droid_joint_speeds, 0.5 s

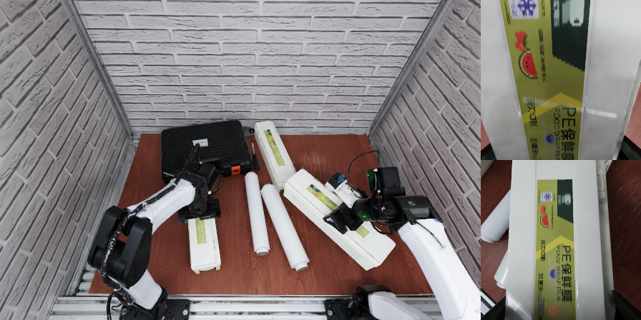R joints 5 60 60 -62 -19 -32, 240 -234 202, 41 35 -84, 65 -76 0, 87. L joints -24 94 65 -56 -3 -35, 278 190 74, 9 2 -100, 19 -98 -1, 88. Camera -111 63 885, 62 -1 -78, 0 -100 1

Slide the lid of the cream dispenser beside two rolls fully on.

[0.00, 0.00, 0.00, 0.00, 0.00, 0.00, 0.22, 0.29, -0.12, -0.09, -0.01, 0.02, 0.24, 0.22]
